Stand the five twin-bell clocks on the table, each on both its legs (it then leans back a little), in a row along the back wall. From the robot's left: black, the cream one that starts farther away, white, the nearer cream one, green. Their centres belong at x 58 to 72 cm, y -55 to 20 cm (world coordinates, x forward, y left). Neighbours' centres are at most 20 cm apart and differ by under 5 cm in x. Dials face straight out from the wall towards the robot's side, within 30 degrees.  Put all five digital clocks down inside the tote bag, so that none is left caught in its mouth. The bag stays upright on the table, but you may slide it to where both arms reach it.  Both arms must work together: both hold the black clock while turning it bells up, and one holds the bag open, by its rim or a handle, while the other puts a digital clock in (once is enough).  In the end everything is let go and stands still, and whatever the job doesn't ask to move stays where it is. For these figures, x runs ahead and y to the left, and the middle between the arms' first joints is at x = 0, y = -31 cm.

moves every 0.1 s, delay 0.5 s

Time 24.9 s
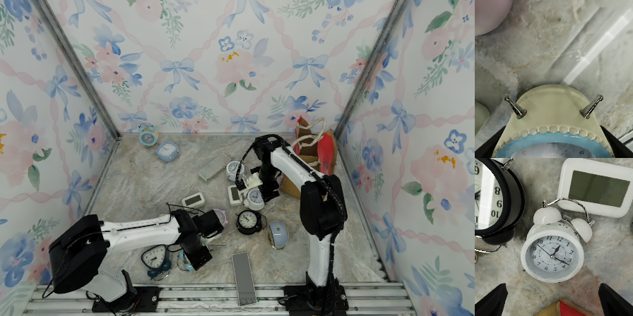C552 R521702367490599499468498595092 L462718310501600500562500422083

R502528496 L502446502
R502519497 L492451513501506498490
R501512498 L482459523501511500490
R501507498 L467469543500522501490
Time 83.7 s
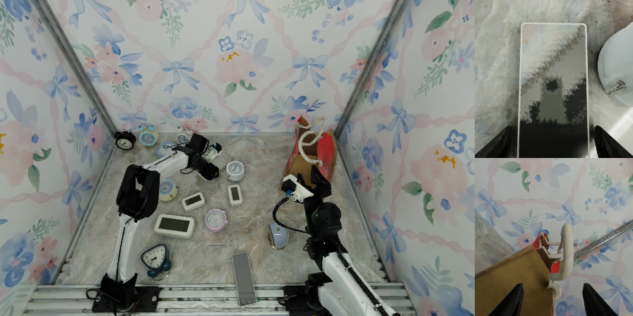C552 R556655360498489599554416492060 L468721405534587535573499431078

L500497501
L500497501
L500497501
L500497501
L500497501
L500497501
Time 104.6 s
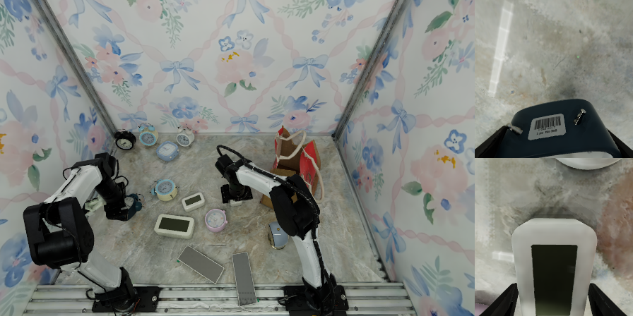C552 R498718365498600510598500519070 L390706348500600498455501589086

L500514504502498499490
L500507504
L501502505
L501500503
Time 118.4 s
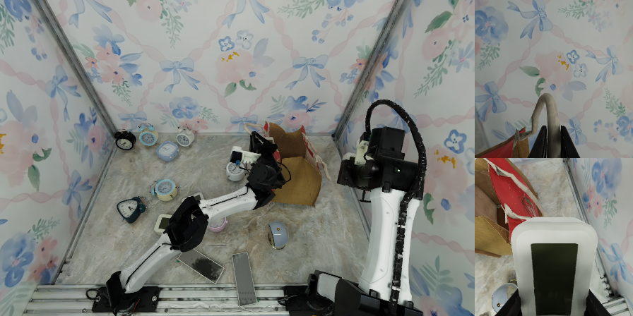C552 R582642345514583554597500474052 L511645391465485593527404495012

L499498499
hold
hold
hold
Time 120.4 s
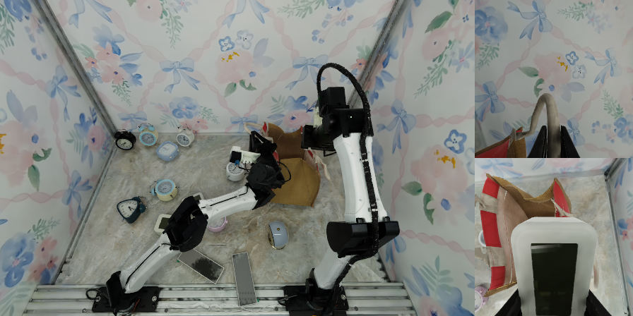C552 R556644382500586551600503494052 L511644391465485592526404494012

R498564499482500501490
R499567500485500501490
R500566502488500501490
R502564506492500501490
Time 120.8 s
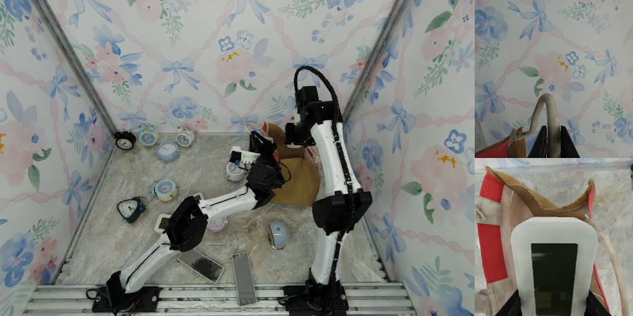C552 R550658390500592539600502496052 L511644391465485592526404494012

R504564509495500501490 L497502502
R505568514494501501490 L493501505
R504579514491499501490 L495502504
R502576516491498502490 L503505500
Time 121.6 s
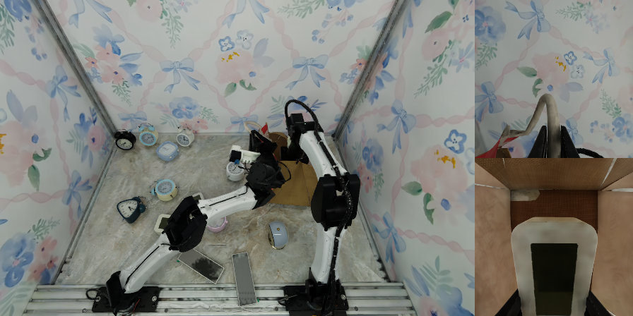C552 R552695391502599517600499494052 L509643392464485592526404494012

R501508504 L501503503
R501505502500499501514 L499503503
R502505500499499501513 L499503503
R502505499499499500511 L500503502
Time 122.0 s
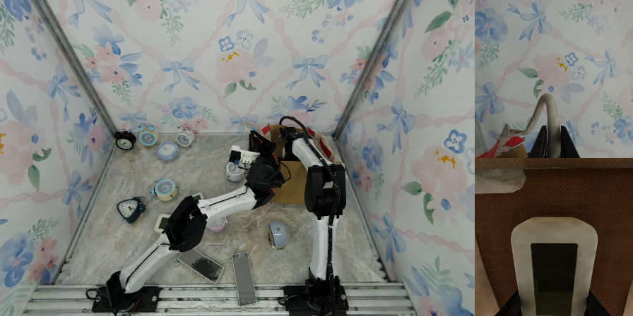C552 R552715394501600509600499495052 L511643390465485592526404494012

R502505498 L501503502
R502505497 L501503501
R501505497 L501503501
R501505497 L501503500
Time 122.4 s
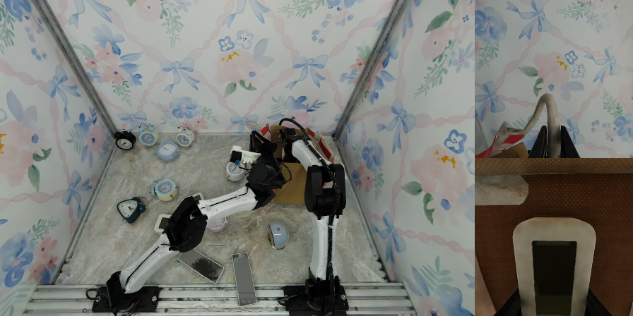C552 R552715395500599512600500495064 L511643390465485593526404494012

R500505497 L501503500
R498484493500500500500 L500503501
R496463489502500501500 L500503501
R494440485504500501500 L500503500
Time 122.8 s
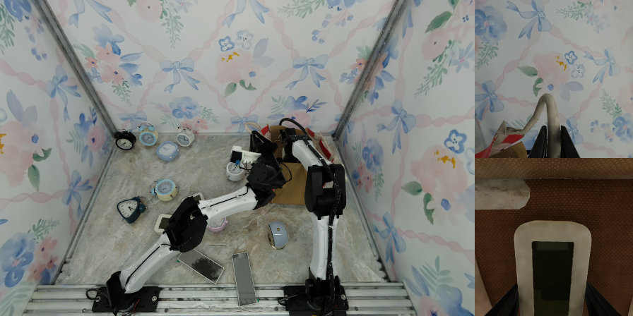C552 R552715395500599512600500496064 L512643390466485593525404493012

R492417484508500501500 L500502500
R491401488510500501500 L500502500
R490396492511500501500 L500502500
R489397496514500500500 L500503500
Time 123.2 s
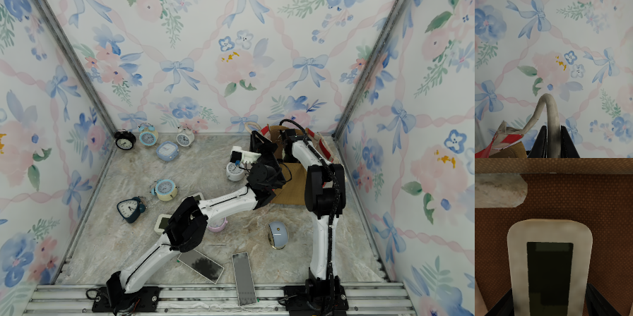C552 R552717394501600509600500496064 L512643390466484593525403493012

R491401493514501500500 L500502500
R494401493519501500500 L500502501
R497397496524502500500
R499411494523502499500
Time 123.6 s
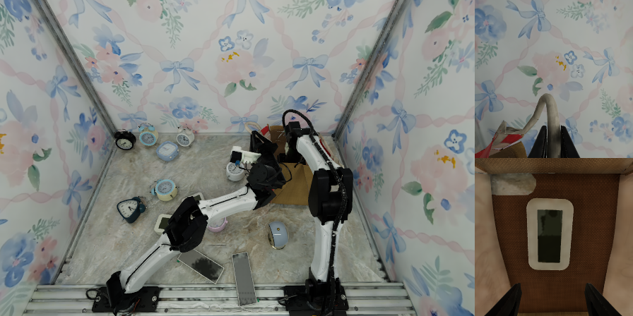C552 R552695392500599516600501496064 L512643390466484593525403493012

R499422495521502499500
R499448493514502499500
R499466494509502499500
R500478493505502499500
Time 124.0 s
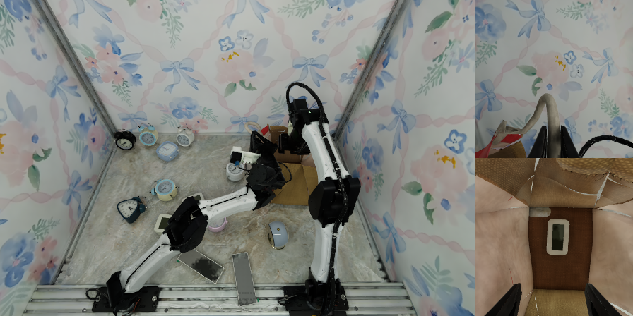C552 R550669395498594533600503498064 L512643390466484593524403492012

R499479494505502500500
R499479495506502500500
R498481496506502500500
R498483496505501500500
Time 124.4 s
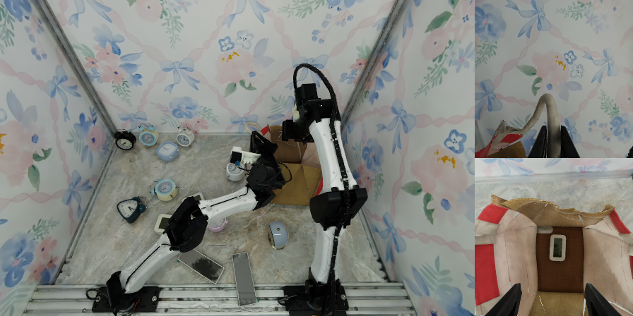C552 R550654395498589546600503498064 L512643390466484593524403492012

R499484497505501500500
R500488498504501500500
R501492500
R500496501
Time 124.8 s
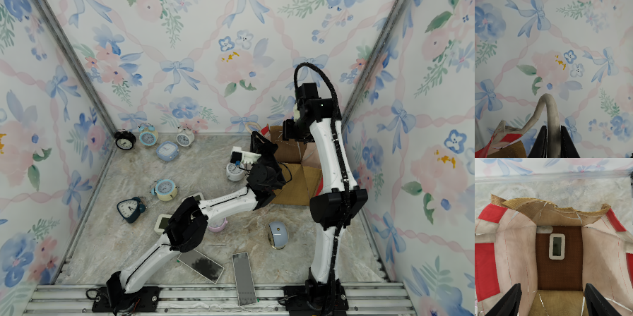C552 R550653395499589546600503497064 L512643390466484593525403492012

R500499503
R499501502
R499501502
R500502502
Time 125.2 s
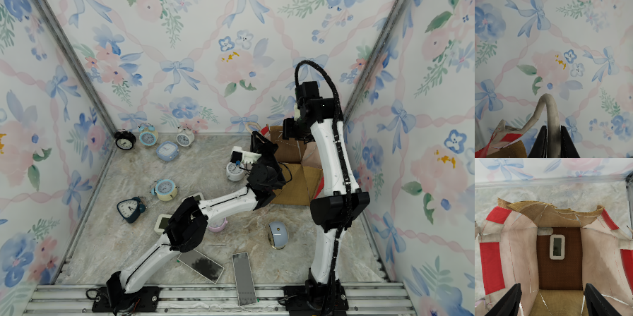C552 R549649393499587549600503496064 L512643390466484593525404492012

R500502502
R500502502
R500502501
R500502501
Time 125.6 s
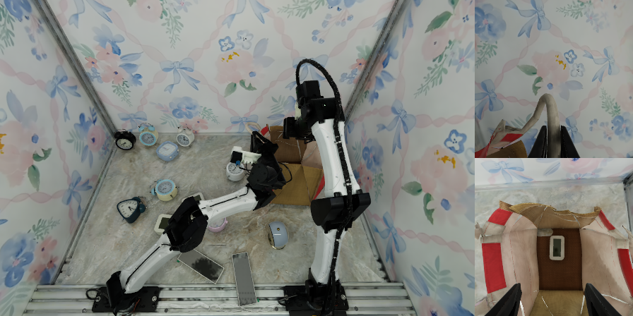C552 R549649393499587550600503496064 L512643390466484593525404493012

R500502501
R500502501
R500502501
R500502501
R500502501
R500502501
R500502501 L500500500500500500533
R500502501 L500500500500500500533
R500502501 L500499500501500500525
R500502501 L504497497502502499500
R500503501 L506497496503503498500
R500503500 L505496496503503498500
R500503500 L504496497503502498500
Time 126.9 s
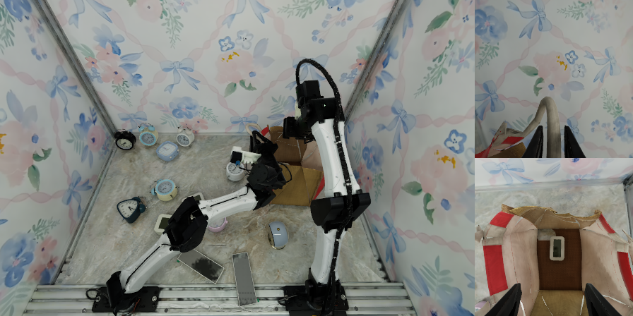C552 R549649394499586550600503496064 L511644391464486592527404496043

R500503500 L504497498502502498500
R500503500 L509499481501502500500
R500503500 L514500464
R500502500 L514498450496502506500
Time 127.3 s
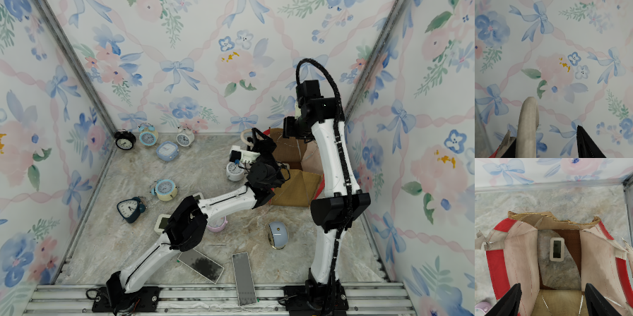C552 R549648394499586550600503496064 L510644391464486592528404496044

R500502500 L510498444491501510500
R500502500 L494500455488502514540
L475490467487503512540
R488491489502492499506 L448486479485510512530
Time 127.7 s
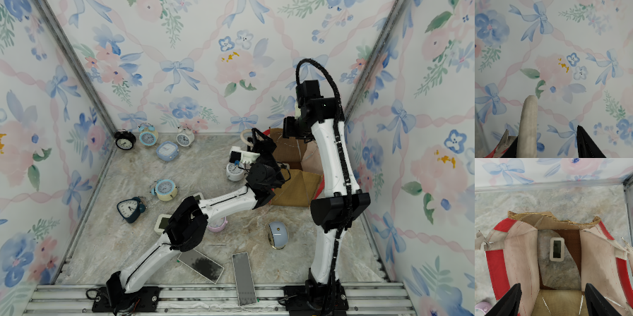C552 R549649394499586550600503496064 L512643388465484592526404493044

R477481479505484498506 L431488488483516511509
R460464463510472497500 L421507491478524516505
R447441452517464498500 L422531493473530522500
R438438448521458498500 L425551491468533528500
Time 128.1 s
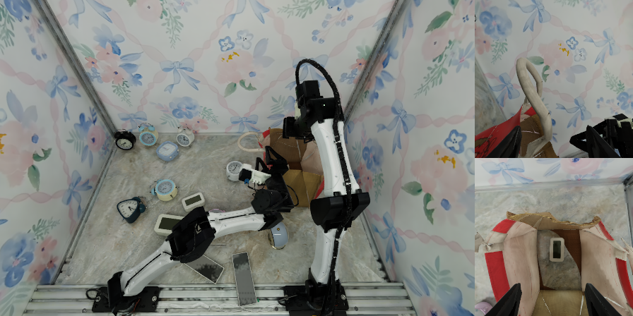C552 R549649394499587550600503496064 L518653371475489596545411502083

R434449451520455497500 L428559487466536531500
R430484460515453495500 L428557483465537531500
R426509471512452494500 L427553479466538532500
R426531481510454493500 L429552475467540533500
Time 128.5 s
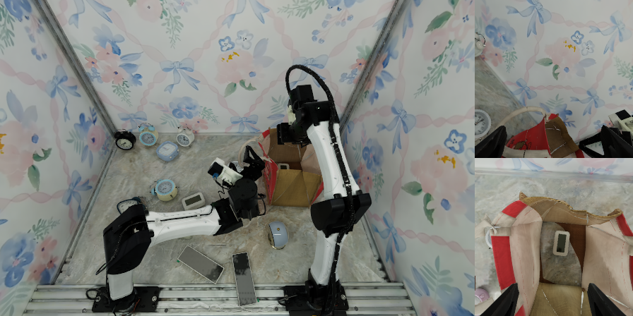C552 R540648386492587549599500516070 L493647367493503600560420507091

R427535488511457495500 L430555470466543534500
R430534492512459497500 L431557467466545534500
R431533495512461499500 L432554464466546533500
R431537498511462499500 L434543465468547531500
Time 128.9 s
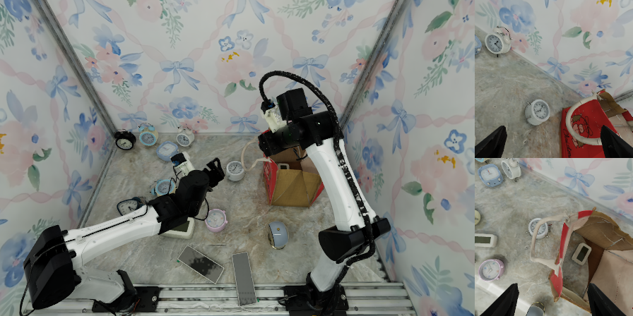C552 R519641371471581551581492558070 L465662366517538591582443508091

R429546499509462497500 L433540467469548530500
R430551497507461496500 L429540466469548530500
R430551494507461496500 L425539465469547531500
R431549493506461497500 L425535466470545530500
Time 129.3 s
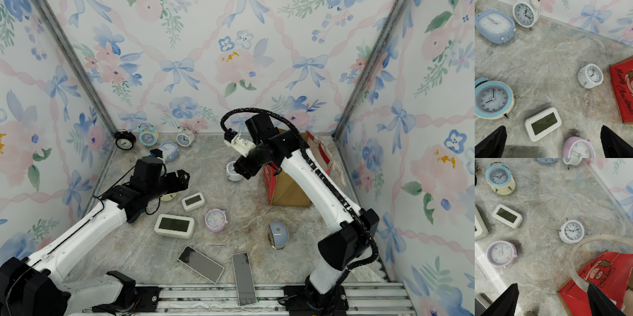C552 R498658366459583538549485586070 L437679362524574563596473496091

R430543493507461498500 L423531469471543530500
R433536494507463500500 L433522473476536527500
R438534492506464499500 L443515478480530523500
R451527492504470499500 L463504483488521516500
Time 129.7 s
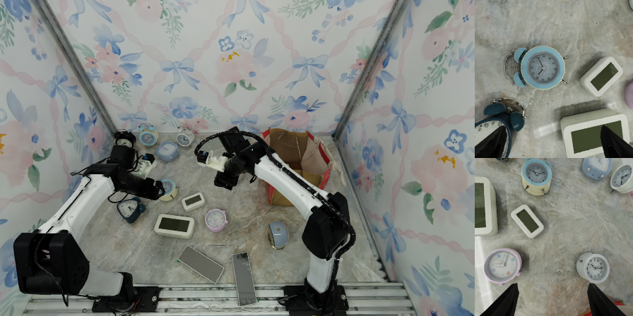C552 R477679364454586523513481597070 L414692356518595524593492464091

R464521491503475499500 L476497489493513511500
R483510488500484499500 L486493491496506507500
R494500489499490499500 L490493492497503505500
R498494490498494500500 L492493493498501504500
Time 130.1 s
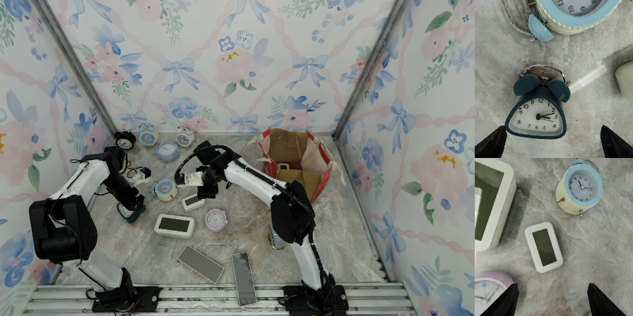C552 R456697363453588509477478595070 L395703351499600496576498435091

R498493492498496501500 L492494493498500504500
R498496491497497500500 L494494494498500503500
R499498491497497500500 L496494496
R499498492498498500500 L498495498
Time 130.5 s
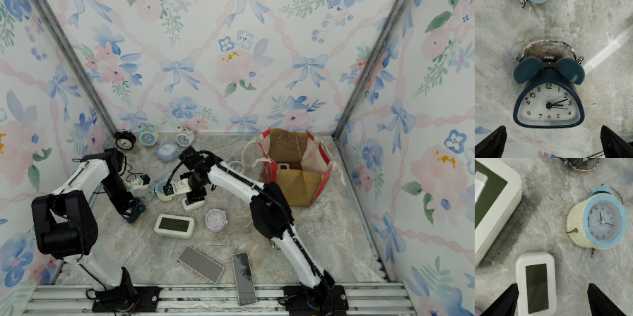C552 R448704363453588504460475588070 L391704349493599492568499427091

R499499494 L499497499
R499500496 L500498500
L501498501
L501498501
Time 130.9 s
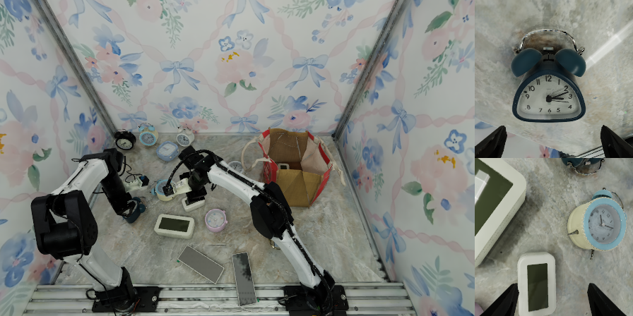C552 R448702362452588503459475587070 L389703348490599490568499426091

L501498501
hold
hold
hold
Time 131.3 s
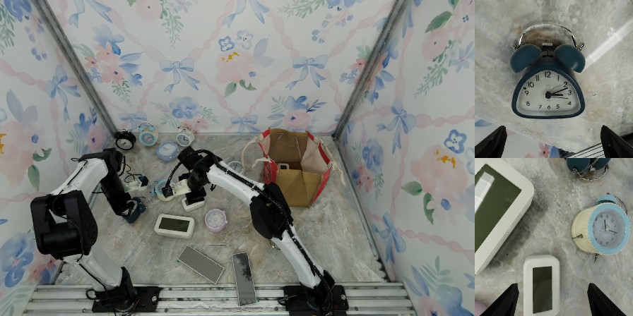C552 R447702360453588501457476587070 L389703347490599489568499426091

hold
R500503501499500499500
R499506500498500497500
R499511500497500496500
